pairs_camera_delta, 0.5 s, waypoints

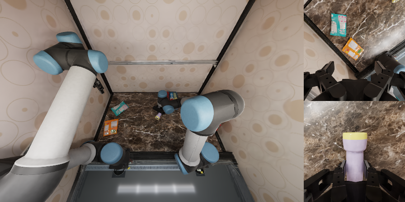R 87 127 976, 0 65 76, -85 -41 35, 34. L -344 -75 603, -1 64 77, 77 50 -41, 85. Camera 884, 0 -64 -77

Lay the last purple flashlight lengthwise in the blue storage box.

R: position x=-1 y=-48 z=-53 rotation rx=+0.5 ry=-0.1 rz=+0.1 grip=-34 | L: position x=+0 y=+0 z=+0
